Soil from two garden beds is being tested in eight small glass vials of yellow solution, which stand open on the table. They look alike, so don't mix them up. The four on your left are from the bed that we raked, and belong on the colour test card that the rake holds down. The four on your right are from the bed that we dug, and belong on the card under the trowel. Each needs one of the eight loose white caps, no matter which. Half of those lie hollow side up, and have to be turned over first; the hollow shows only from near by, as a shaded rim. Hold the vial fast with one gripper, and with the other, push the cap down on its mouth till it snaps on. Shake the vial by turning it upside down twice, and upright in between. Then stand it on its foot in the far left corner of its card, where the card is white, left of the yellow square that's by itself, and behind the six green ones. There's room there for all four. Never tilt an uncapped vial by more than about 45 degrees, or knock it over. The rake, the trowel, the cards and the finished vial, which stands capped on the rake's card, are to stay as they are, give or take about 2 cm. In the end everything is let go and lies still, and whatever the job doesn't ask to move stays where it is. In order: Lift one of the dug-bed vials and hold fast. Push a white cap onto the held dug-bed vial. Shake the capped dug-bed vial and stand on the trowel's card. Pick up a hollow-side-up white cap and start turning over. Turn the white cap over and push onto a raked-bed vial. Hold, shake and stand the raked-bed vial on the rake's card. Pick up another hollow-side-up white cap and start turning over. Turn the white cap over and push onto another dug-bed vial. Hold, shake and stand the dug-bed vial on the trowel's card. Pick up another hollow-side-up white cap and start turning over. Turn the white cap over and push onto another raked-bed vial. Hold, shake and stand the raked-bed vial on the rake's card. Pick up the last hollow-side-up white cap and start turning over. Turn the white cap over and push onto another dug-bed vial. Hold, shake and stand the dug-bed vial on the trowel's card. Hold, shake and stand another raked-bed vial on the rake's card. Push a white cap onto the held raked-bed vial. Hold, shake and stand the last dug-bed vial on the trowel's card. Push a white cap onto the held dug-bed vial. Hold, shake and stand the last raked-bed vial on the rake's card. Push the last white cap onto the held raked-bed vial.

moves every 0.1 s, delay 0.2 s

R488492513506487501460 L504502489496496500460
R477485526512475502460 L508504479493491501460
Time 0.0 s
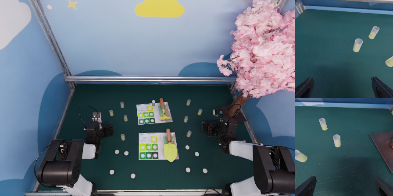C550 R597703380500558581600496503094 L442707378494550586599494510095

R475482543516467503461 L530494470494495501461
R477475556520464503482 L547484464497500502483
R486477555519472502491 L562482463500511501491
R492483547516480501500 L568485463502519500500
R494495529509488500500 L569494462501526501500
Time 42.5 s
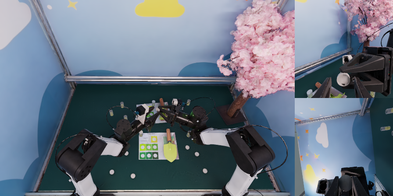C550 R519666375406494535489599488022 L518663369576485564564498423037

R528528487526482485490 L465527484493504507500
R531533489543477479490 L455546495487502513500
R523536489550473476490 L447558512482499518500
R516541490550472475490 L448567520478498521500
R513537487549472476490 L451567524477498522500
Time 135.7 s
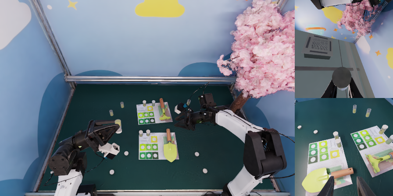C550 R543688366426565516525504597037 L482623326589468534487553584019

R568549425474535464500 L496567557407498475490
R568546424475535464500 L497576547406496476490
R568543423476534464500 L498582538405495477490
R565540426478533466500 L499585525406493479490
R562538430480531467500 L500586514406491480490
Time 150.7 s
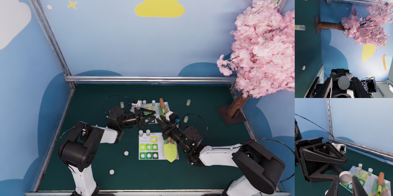C550 R519669364436502577577498564021 L516669370598495521493401509035

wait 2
L503498499
L506497498500499500500
L508497495
L508496494
L506496494
L504496496501500500500
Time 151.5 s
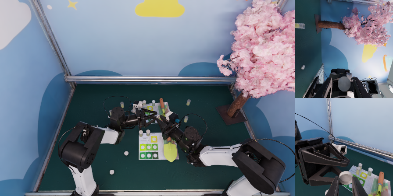C550 R519669364436502577577498564021 L518669368598495521493401510035

L502497498
L500497500
L500497500
L500497500
L500497500
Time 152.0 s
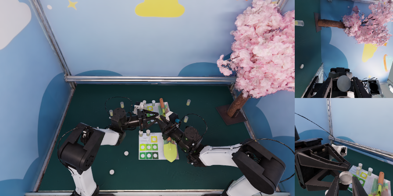C550 R519669364436502577577498564021 L520669367598496521493401511035

L500497500
L500497500
hold
hold
hold
hold
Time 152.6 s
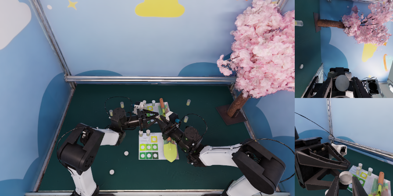C550 R519669364436502577577498564021 L519669367598495521493401510035

hold
L500500501501500500474
L500500501500500500474
L500500501500500499485
L500500501500500499489
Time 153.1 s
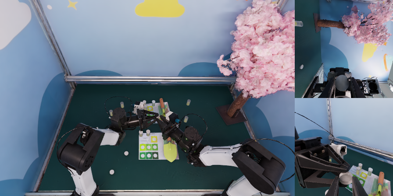C550 R519669364436502577577498564021 L519669367598495521493401510023

L500500501500500499489
L500500501500500499489
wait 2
R502501501500501500518 L498504504499498500490
R503501502500502500518 L495508508497496501490
R504501500500502500513 L496508507497496501490
R505501499 L497509506497497501490
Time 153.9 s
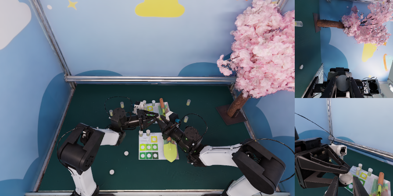C550 R519669364436502577577498564030 L519668367598495521493401509021

R512503491 L498508501497500501490
R519504483499502499500 L499508499497502502490
R524508472498500498500 L487516499500503505490
R525509467497498497500 L475525500503504509490
R537525481492498494500 L466538510520504520490
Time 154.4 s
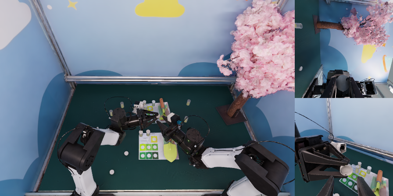C550 R522669361436502577577498564037 L519668368597494523492401509021

R547542496487499490500 L465550516534504530490
R555554519484503487500 L475548516545508536490
R554559530482504486500 L484541515550512538490
R550560534481504486500 L488536507553518537490
R548561537481504486500 L487534501554523538490
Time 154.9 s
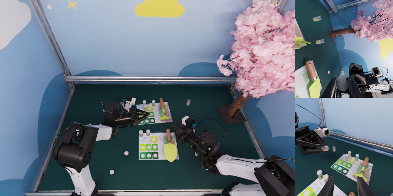C550 R541676362442512580581498559037 L508677375596511525516404478021

R546553540483505488500 L484531493555529537490
R546547541485505489500 L481528488555533536490
R536537534489505492500 L479522483553536533490
R528529528493504494500 L478516478551538531490
R510526515495500497500 L480510480543534526490
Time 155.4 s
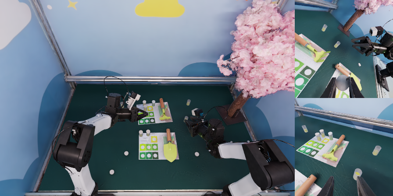C550 R564695381458538583589498546037 L506681377593531519535443426021

R499525508496497499500 L482505482535530522490
R494518502497497500500 L488502484525523515490
R495509500 L493502485514516509490
R497500501 L498504485504510504490
R498499501 L500501489499506500490
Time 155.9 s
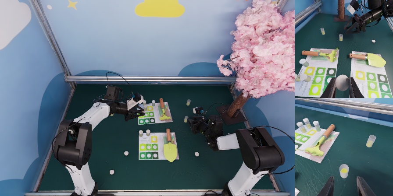C550 R569704387462545580590498544037 L502680376587547513517495402021

R498500501 L501499491497504499490
R498500500 L500500492496503499490
R498501500 L500500492495502499490
R499502499 L500500492495502499490
R499502499 L499500492495502499490
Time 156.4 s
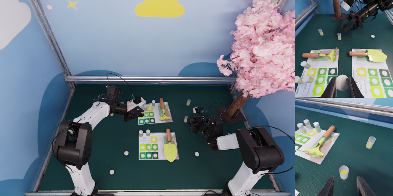C550 R569704388461544581590498544037 L502680375587548511512502401021

L499500492495502499490
L500501492495502499490
L501501493495502499490
L501501494496501498490
L500500497497501499490
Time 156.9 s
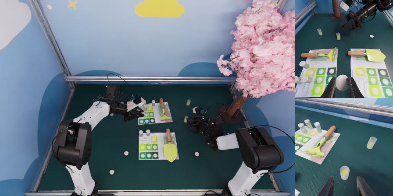C550 R568704388460544581589498545037 L502680374587549510511500401021

L500501498
hold
hold
hold
hold
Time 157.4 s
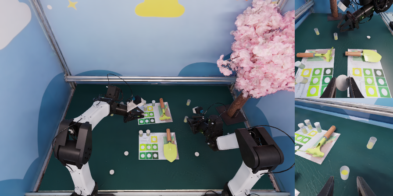C550 R568704388460544581589498545037 L502680373587548507510496401021

R498505506502500500500
R496508513505501500500
R494518516504500500500
R492520517504500500500
R493516516504501500500
R494513513503501500500
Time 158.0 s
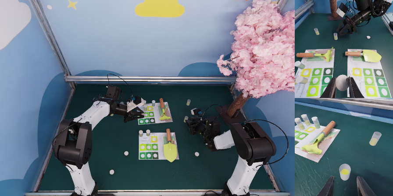C550 R567711390460545580589498545037 L502680373587548507510496401021

R496508510
R498506508501501500500
R499502506
R499499505
R499498504
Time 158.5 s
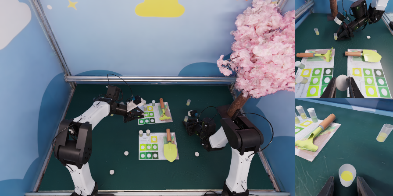C550 R565718392459545579588498547037 L502680373587548507510496401021

R500499503
hold
hold
hold
hold
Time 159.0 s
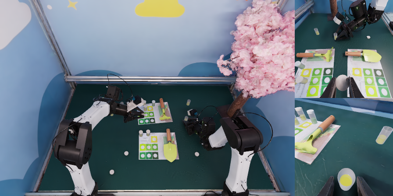C550 R565717393460544580589497546037 L502680373587548507510496401021

hold
R500500500500500501471
R500500500500500501471
R499500500500500501485
R500500500500500500491
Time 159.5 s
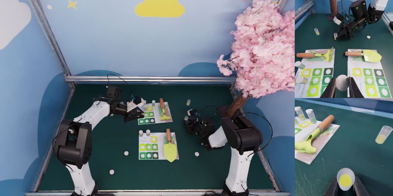C550 R565718393460545580589497546022 L502680373587548507510496401021

R500500500500500500491
R500500500500500500491
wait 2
R501497495496501499490 L504500503501499500490
R502495491491502499490 L507500505
R480478480491493498490 L511502506501498499490
R458461471494484498490 L515504506
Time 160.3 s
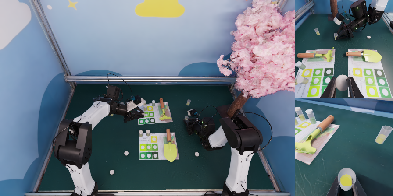C550 R565718393460545580589498545019 L502680373588548508510497401021

R442460460499461501490 L521507505
R438470451500443503490 L524510504499497501490
R451490450498436503490 L525513504499497501490
R463499449496436503490 L524514503499497501490
R466499461497442504490 L521516502498497502490
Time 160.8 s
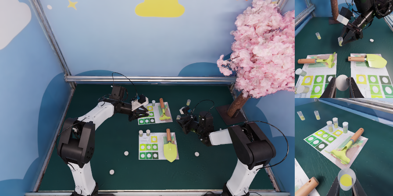C550 R548704385436546561569498573019 L509680375588546509510500400021

R466498470497448504490 L518517501497498502490
R456496479498465503490 L514516500497498502490
R448494484499480502490 L512515500498498502490
R448496480497489502490 L509514500
R456497487496494501490 L508515499
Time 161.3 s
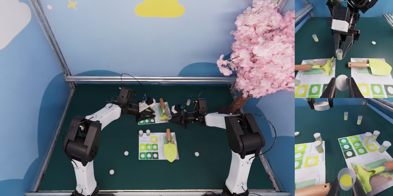C550 R534702383413545518518495598019 L517683376588546508509499400021

R473497496497498501490 L505516498
R483497500498499500490 L503518498498499502490
R492498500 L502517497497499502490
R497500500 L502516497497499502490
R499500498 L502513496497499502490
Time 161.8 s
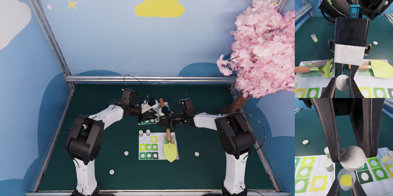C550 R518701378411544509508496600019 L520686376588546508509499400021

R500501498 L502511496
R500501498 L501510496498499502490
R500501498 L500509496498499502490
R500501498 L500509496
R500501497 L500509496
R500501497 L500508497
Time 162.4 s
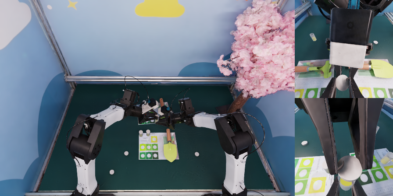C550 R517700378411544509508496600019 L521688376588546507509499400021

R500501497 L500505498
R500500498 L500502500
hold
hold
hold
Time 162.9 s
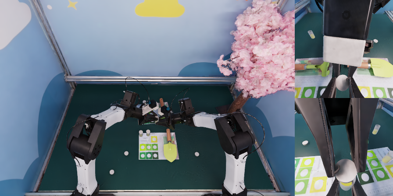C550 R518701378411545509508497600019 L521690375587548508510497401021

hold
L501503500
L502505500
R499498499 L503508500
R498498498501499501490 L503510499500500499490
R497496498 L502510500
R497494500502499502490 L500508500499499500490
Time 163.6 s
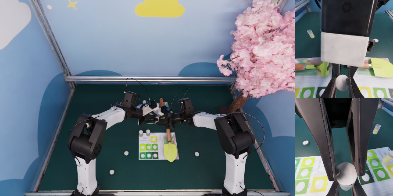C550 R517701378411545508508498600019 L521691375587548507510497401021

R498492502503499503490 L498510500498499502490
R500490504504500503490 L496511500497499503490
R501490506504501503490 L494512500496498504490
R503490508505501502490 L491516500495497505490
R502484508507500504490 L490521499493496506490
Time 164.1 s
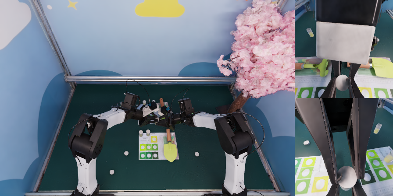C550 R517701377411545508508499600019 L521693375588548508510497401021

R500479509508499505490 L488526497492496508490
R497473508510498507490 L487532494490496509490
R495466509512497508490 L486538492488495511490
R496467509512497508490 L486536491488495510490
R496467509512498508490 L487535491488496510490
R499480507508499505490 L490523495492497507490
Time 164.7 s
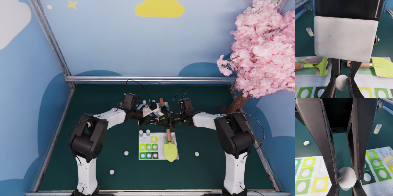C550 R517701377411545508508499600019 L521694375587548508511497401021

R501492505505501502490 L494511498496498504490
R499492504504500502490 L496508498497499503490
R498492502504499502490 L498506498498500502490
R499492503504500502490 L497506499498499502490
R500492504504500502490 L496507500498499502490
R500492504504500502490 L496507500498499502490
R500492504504500502490 L496507500498499502490
R500492504504500502490 L496507500498499502490
R500492504504500502490 L496507500498499502490
R500492504504500502490 L497506499498499502490
R500492504504500502490 L497506499498499502490
R499492503504500502490 L498506499498499502490
R499492503504500502490 L498506499498499502490
R499492502504500502490 L498506498498499502490
R499493502503500502490 L498506498498499502490
R499493502503499502490 L498506498498500502490
R499493502 L498506498497500502490
R499493501 L498505498497500502490
R502506497498500498490 L501494498500502499518
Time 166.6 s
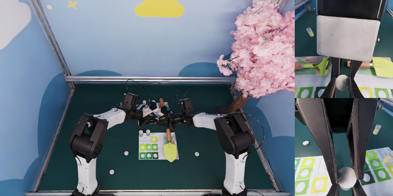C550 R517701377411545508508498600019 L521694375587548508511497401021

R505518494495501495490 L504483498503504496518
R526511493501500496490 L494476493503506495514
R547506491505499496490 L485462491506508493500
R554474497527499499490 L471457491506507493500
R548445502546499501490 L461451492508505492500
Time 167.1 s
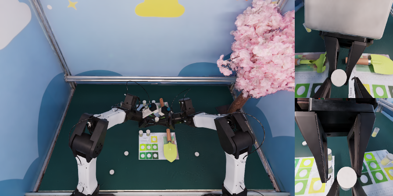C550 R519699378410542510507492599019 L519696374586551506510493401037

R535424495560498501490 L465450494507503493500
R526416492568498500490 L472454494505502495500
R527421485569500498490 L488462496505503494500
R529427481568503496490 L500463501508503493500
R532433474567507495490 L506461505511503492500
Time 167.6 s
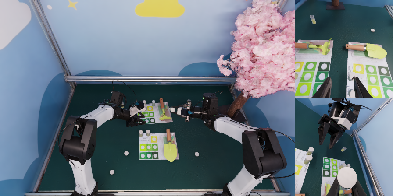C550 R536667376407519532509428569019 L503693373584554506514490401038

R531434467567509494490 L507460507512503492500
R529440458568512493490 L507460507511503492500
R527445454567514493490 L507460507511503492500
R525455447566516493490 L507460507512503492500
R523460444566517493490 L507460507512503492500
